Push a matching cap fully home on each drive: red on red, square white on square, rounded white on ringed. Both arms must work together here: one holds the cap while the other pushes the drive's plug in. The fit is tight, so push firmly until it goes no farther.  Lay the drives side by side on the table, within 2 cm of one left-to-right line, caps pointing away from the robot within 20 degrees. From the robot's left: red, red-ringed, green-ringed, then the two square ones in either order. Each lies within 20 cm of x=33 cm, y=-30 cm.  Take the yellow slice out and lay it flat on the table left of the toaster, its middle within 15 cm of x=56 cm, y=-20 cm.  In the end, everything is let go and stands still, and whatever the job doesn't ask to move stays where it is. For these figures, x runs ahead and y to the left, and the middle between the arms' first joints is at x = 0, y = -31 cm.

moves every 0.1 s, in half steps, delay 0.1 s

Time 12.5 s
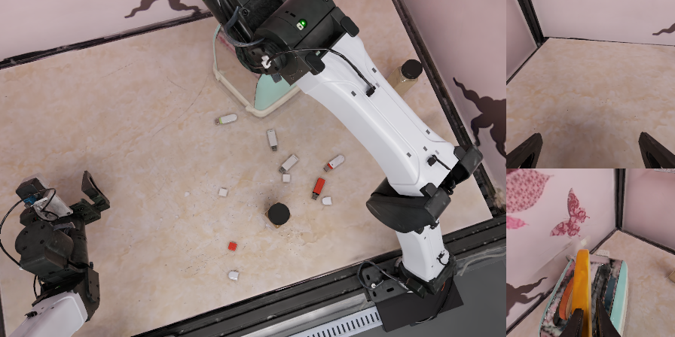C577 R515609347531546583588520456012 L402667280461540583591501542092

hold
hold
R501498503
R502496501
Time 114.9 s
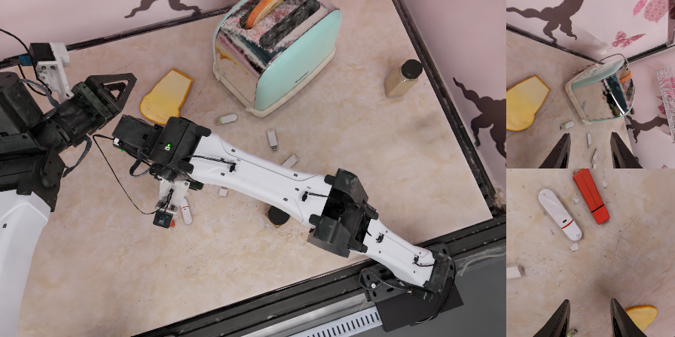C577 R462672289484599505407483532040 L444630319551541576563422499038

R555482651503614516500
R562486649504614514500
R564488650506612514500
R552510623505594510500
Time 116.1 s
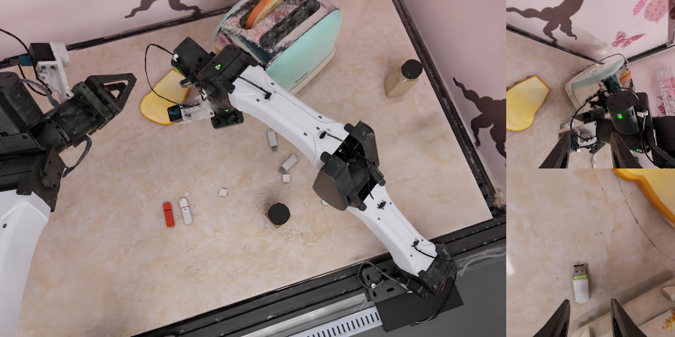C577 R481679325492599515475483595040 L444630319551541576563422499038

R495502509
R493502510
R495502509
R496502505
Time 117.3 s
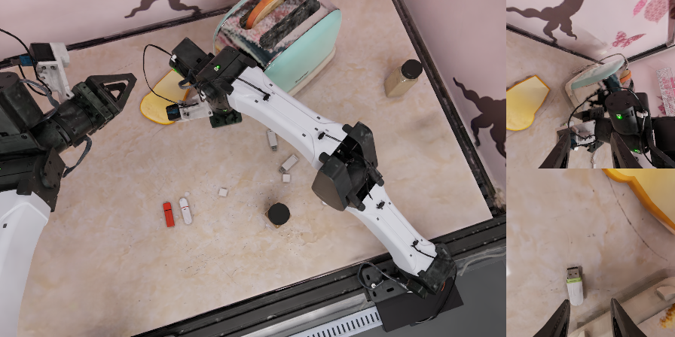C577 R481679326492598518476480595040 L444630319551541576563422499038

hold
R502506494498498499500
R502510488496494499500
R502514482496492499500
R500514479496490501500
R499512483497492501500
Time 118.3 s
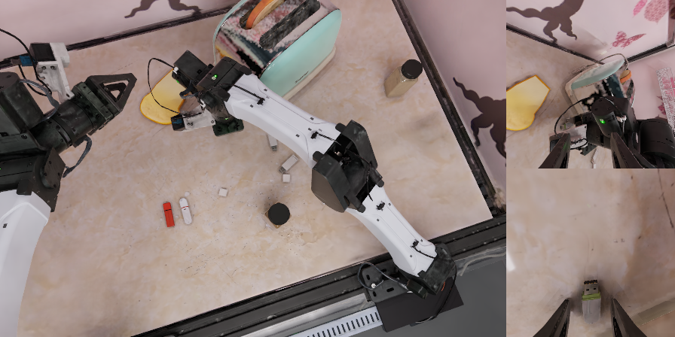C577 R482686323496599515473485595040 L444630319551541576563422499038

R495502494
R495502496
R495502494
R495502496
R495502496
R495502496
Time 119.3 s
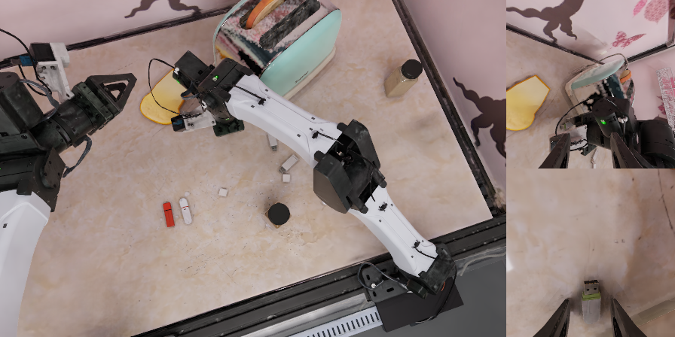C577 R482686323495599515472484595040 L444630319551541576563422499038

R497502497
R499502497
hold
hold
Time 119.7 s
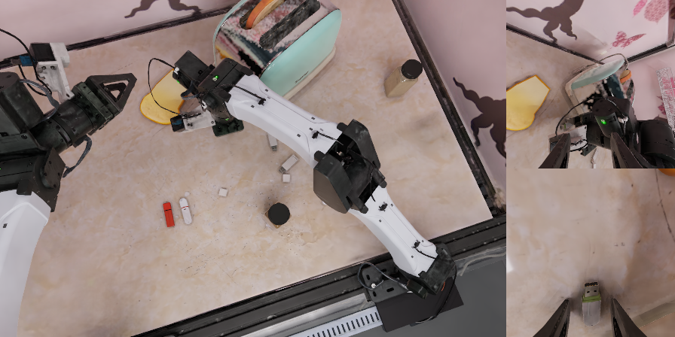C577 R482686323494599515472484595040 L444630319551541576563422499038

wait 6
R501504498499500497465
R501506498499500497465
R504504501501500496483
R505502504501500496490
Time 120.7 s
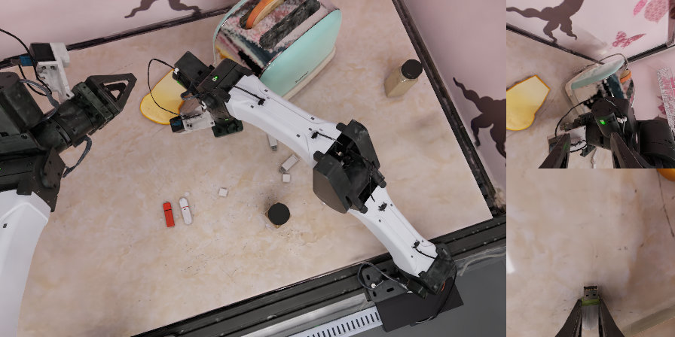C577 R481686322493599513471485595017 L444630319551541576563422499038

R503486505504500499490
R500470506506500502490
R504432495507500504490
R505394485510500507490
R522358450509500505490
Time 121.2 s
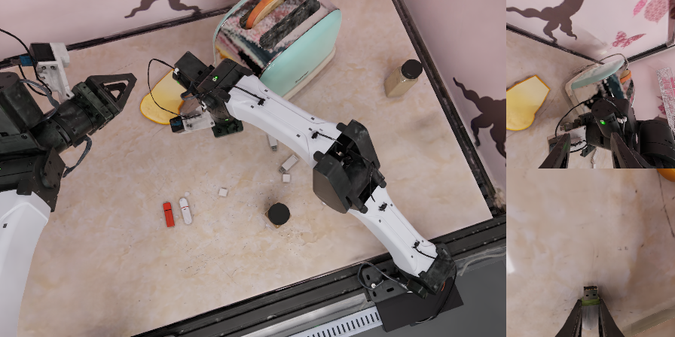C577 R481686321493599513471486595017 L444630319551541576563422499038

R537330428507502504490
R559336426502504507490
R578362439496506511490
R598408470490506524490 L515506498500506506500
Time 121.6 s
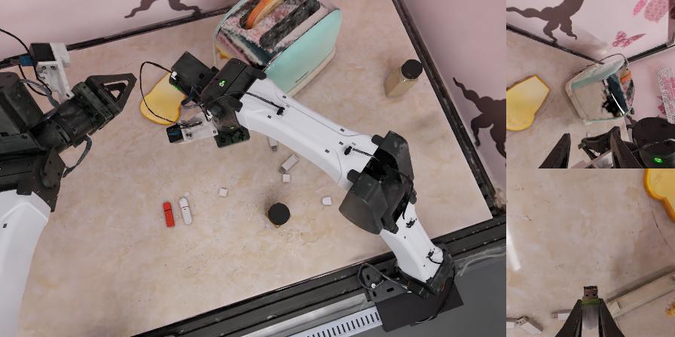C577 R485667309490599512469486594017 L444630319551541576563422499038

R607440500487506536490 L530512497501510511500
R605456533491504554490 L573528489500522525500
R589458551499500569490 L610544482499534537500
R574452557514494582490 L641558471500546548500
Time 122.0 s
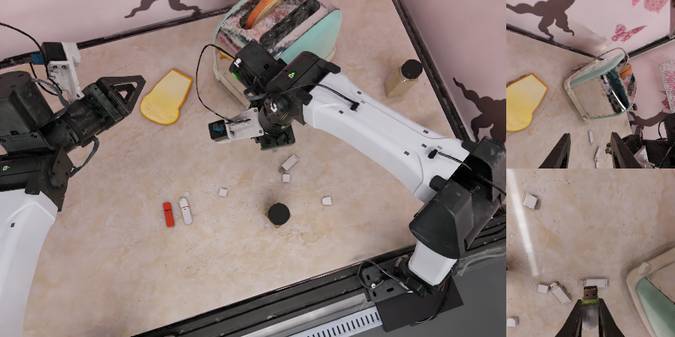C577 R505662306477597500477495597017 L451632318553543573567426494038

R563444560526488590490 L647566464500554554500
R556430570543486589490 L644568461504558560500
R553416579555484586490 L638568460506560561500
R548402593566484577490 L636568453510562562500
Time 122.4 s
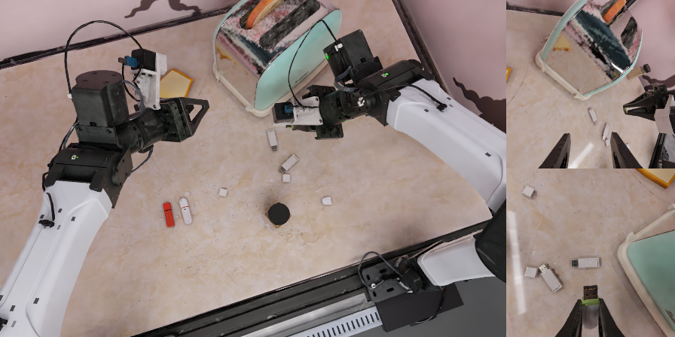C577 R522661313443582504484485598016 L477641312560557556578444472038

R550392602570484570490 L633568450510566562500
R546392594569486555490 L629570444512568561500
R546398580563488545490 L625568441512570561500
R534420553551490531490 L622570433513574559500
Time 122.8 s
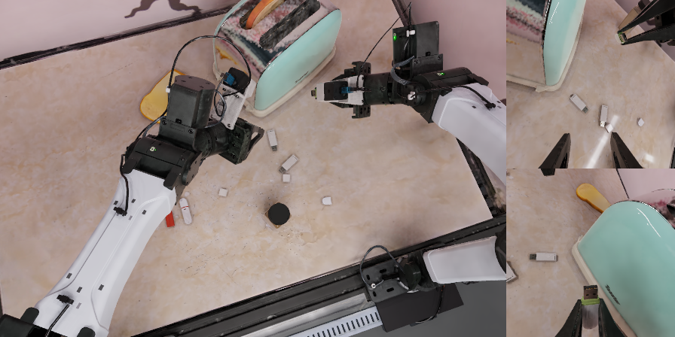C577 R532652327420556520493457590016 L503651303559571538575469441038

R525440535540492521490 L620568431513576559500
R513460519526494510490 L616568425514580557500
R507472513519496506490 L611568422514580557500
R506480508512498502490 L598572415512580554500
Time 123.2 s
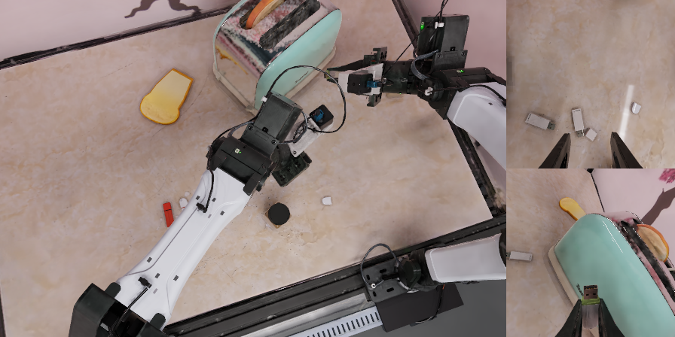C577 R535645332413543525495442581016 L527660293551583522550492414038

R506484508510500501490 L588578412510580554500
R508488509508502500490 L556584421504568547500
R510488509506504500490 L532590432499554544500
R508490509506504500490 L496580453493534536500
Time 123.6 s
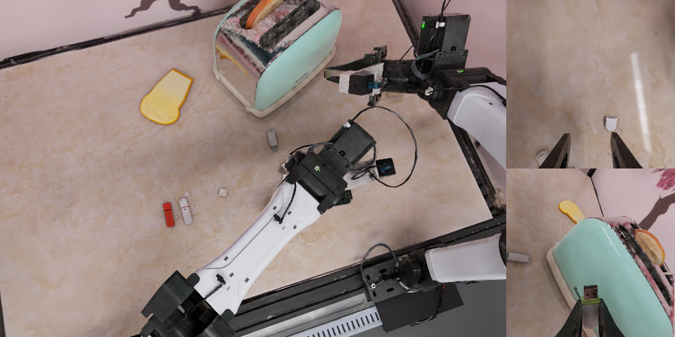C577 R535644332412541525494440580016 L545671280539591510512506401038

R506492506 L478562476492516527500
R503492503 L473536492493506517500
R502494501 L480514496495502509500
R502494501 L485506500496502505500
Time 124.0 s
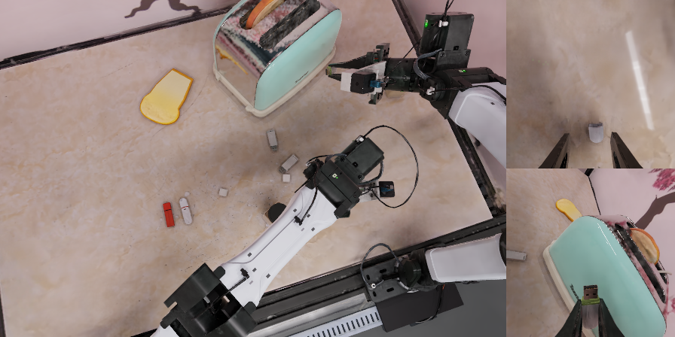C577 R536643333412541526495439579016 L545680275530595504502504400038

R503496499 L487506500496502505500
R503496499 L487506500496500505500
R502496501 L487506500496500505500
L489506501496500505500
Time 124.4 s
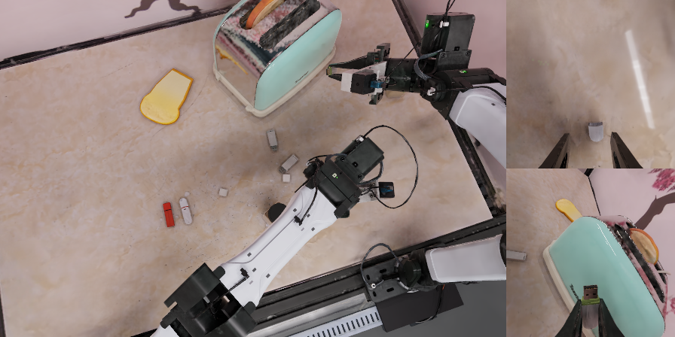C577 R536643333413540527495438578016 L545680275529596504501504400038

L492506500
L494506498
L497506497
hold
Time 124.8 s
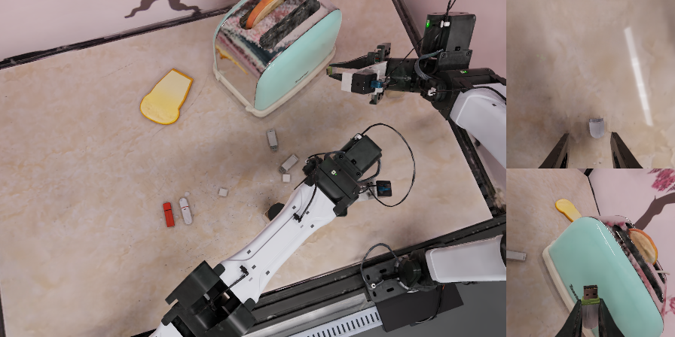C577 R536643333413541527495438578016 L544680275527596503501503400038

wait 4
L501504498500494500500
L497508495498490499500
L496512492497486501500
L495512490497484501500
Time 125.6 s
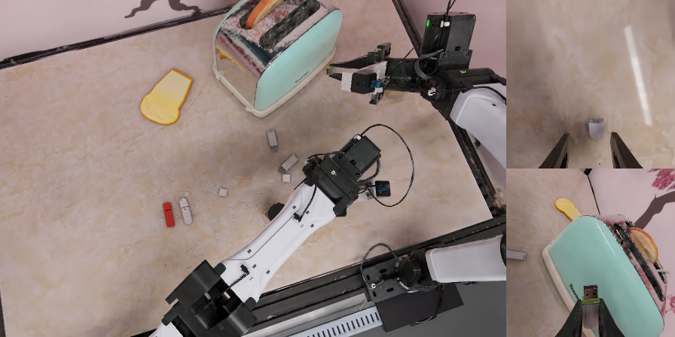C577 R536643333413541527496438579016 L543682275526596502502502400038

L498510493498486499500
L502510494498490499500
L504506495500494500500
L506506495
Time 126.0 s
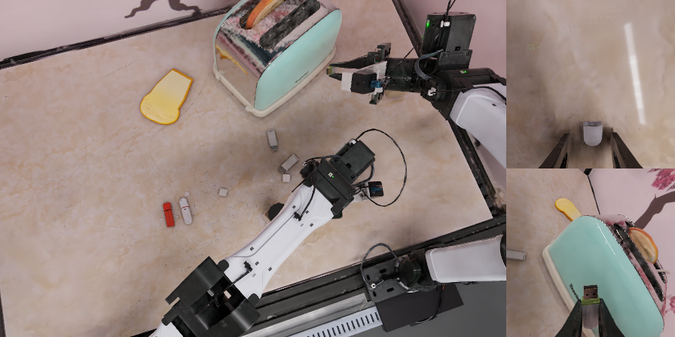C577 R536643333413541527496438579016 L541686274524597501507500400038

L504506495
L502506494
L502504494
L502502492
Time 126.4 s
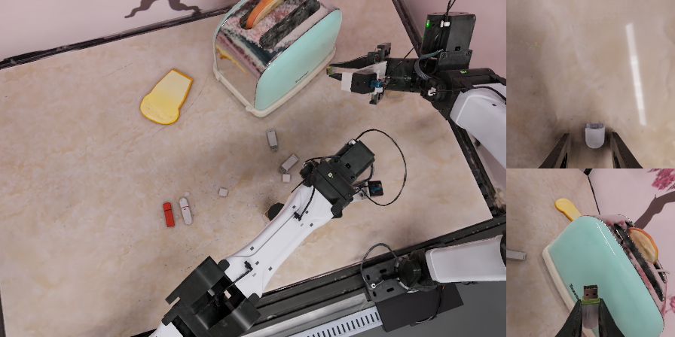C577 R536643333413541527496438579016 L541686275524597502508500400038

L504502493
L502502492
L502502494
L499502496
L499502496
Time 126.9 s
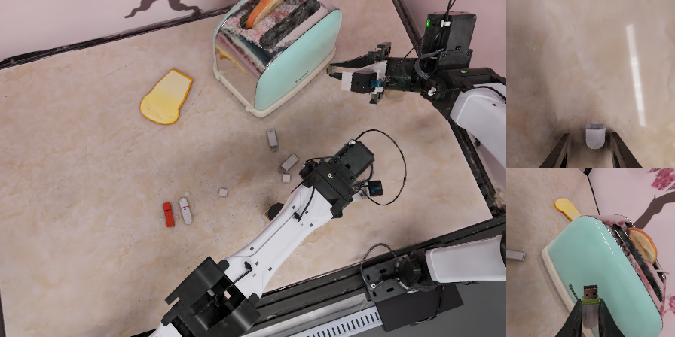C577 R536643333413541527496438578016 L541686275524597502509500400038

L499502496
L499502496
L499502496
hold
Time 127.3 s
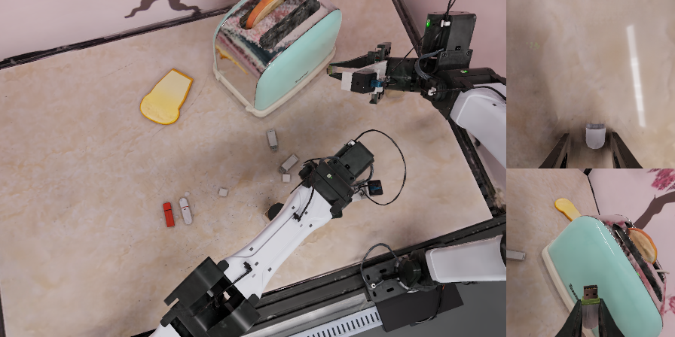C577 R536643333413541527496438578016 L541686275524597503510500400038

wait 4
L499502497497500501468
L501504496497500501468
L500504500497500501483
L497504503498500499490
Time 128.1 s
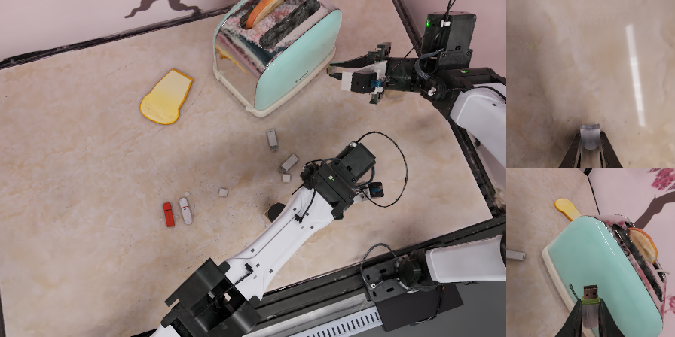C577 R536643333413541527496438578016 L542686274524597502509500400016

L500488506501500498490
L502472507504500495490
L507432513508498488490
L510394516514498481490
L502360528516484469490
L498330539516468457490
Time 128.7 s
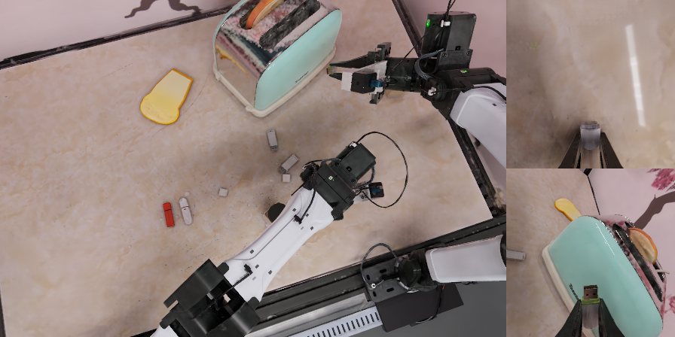C577 R536643333413541527496438578016 L541684273525597503509501400016

L481324553510446442490
L466334569501428431490
L448360572490418424490
L446374571486416418490
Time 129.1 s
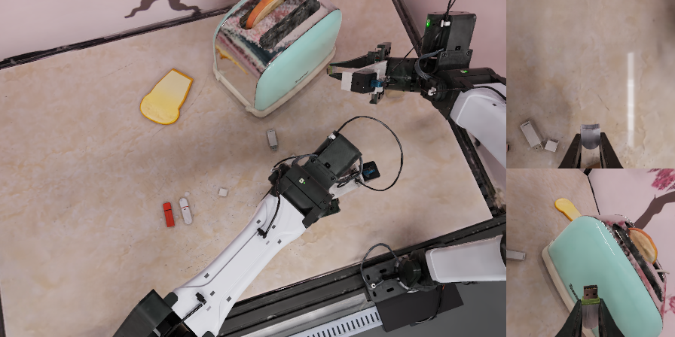C577 R536643333413541527496438578016 L535666277540591512534498406016

R487494496504496501490 L446382567483418413490
R474488496510492503490 L446378565485420407490
R440468485525482508490 L438374564484424403490
R410450478538474514490 L430370564486428399490
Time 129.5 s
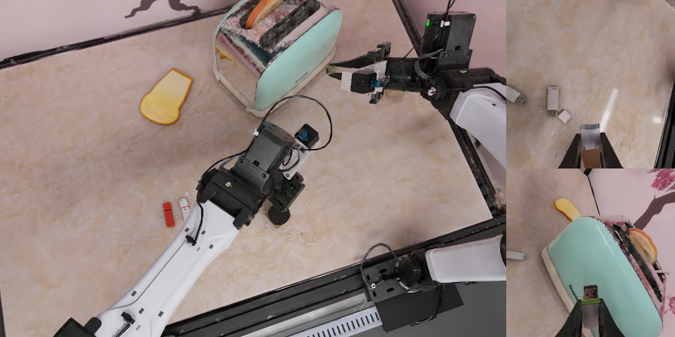C577 R535642333412540527495437577016 L520660283558578523568470433016

R379442464550464520490 L421370557485436395490
R368442452557460526490 L414370548487442395490
R369456444557458531490 L409376536487450395490
R372466441558456535490 L404380526491458396490
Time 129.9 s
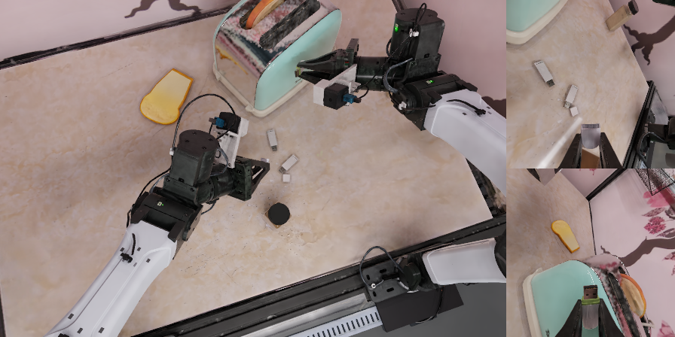C577 R517635328406528518488421560016 L503655288573556539568432471016

R379486437556456536490 L401390515493468401490
R385502432554458536490 L400398504496476406490
R392514424551458537490 L408404494499486416490
R400518418551460539490 L415410484505492424490
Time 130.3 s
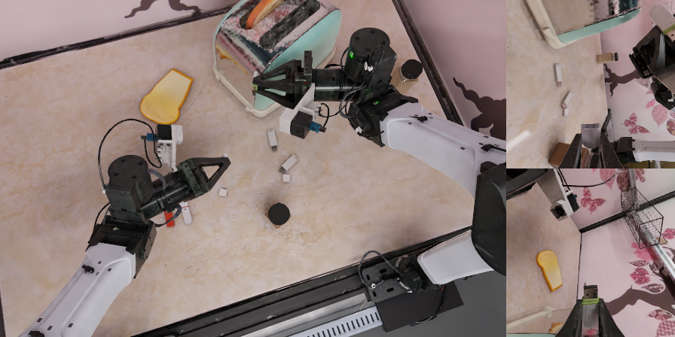C577 R496635319401511500490407536016 L484653289579531553536407501016

R409532415549462538490 L442422484508500440490
R419542412547464538490 L465438485509504452490
R429532419540470533490 L497440497513508471490
R437516428535476530490 L512440508518506483490
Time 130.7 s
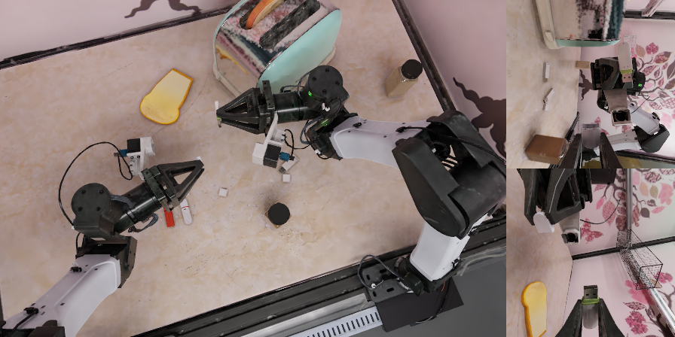C577 R480644306402498480499402518016 L475650286582511557506401510016

R452490452526488525490 L512444510521504492490
R463482470517496518490 L505452510520502496490
R481490488510500509490 L500456513520502498490
R490500497505504506490 L496460513519500500490
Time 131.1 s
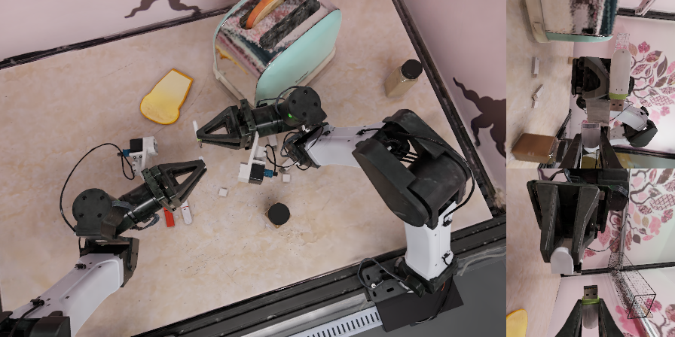C577 R472643298405491470508400506016 L476648286583507555501401510016

R495508503 L496462513519500500490
R495510503 L496462513519500500490
R495512503 L497466510516500501490
R495512503 L498478506513502500490
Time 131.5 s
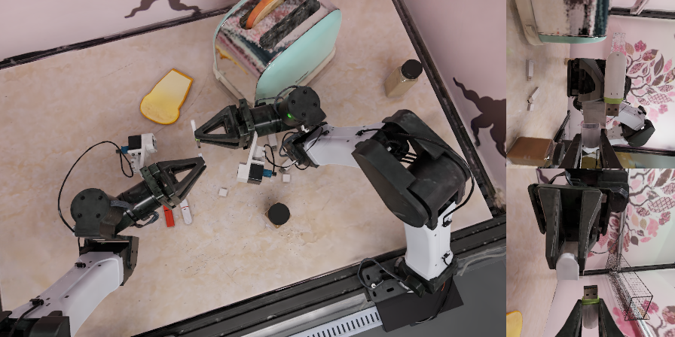C577 R472642298405490469509401505016 L476645287583504556501400506016

R496510501 L499488502506502500490
R496508499 L500494500
R499504497
R501504498
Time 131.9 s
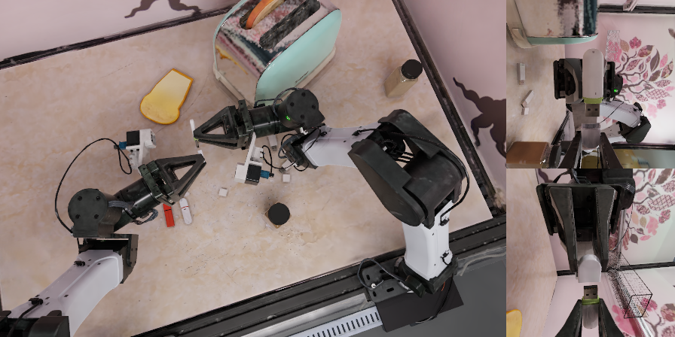C577 R471643298405489471510401504016 L476643287584501555501400501016

R503506499
R503508499
R503508499
R503506499
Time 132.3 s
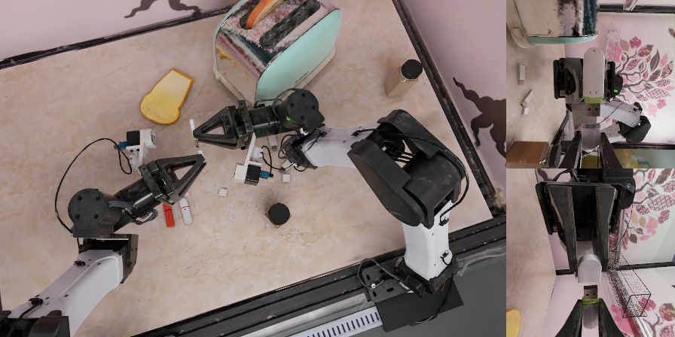C577 R471643298405489472511401504016 L476643287584501555501400501016

hold
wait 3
R502498494499496496490
R501496490500494494490
R503496490500494494490
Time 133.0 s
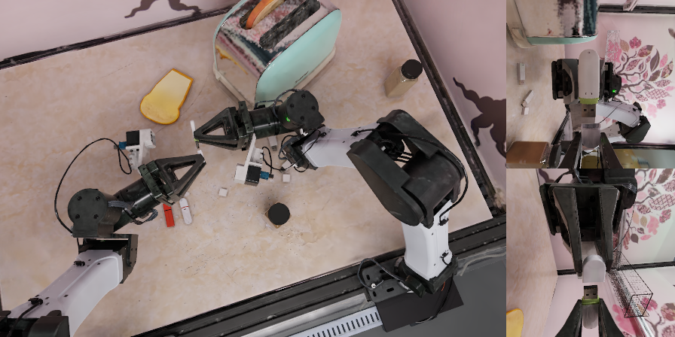C577 R471644298405490472509401504016 L476643287584501555501400501016

R503490490501496496490
R502484492
R502478494
R502474494
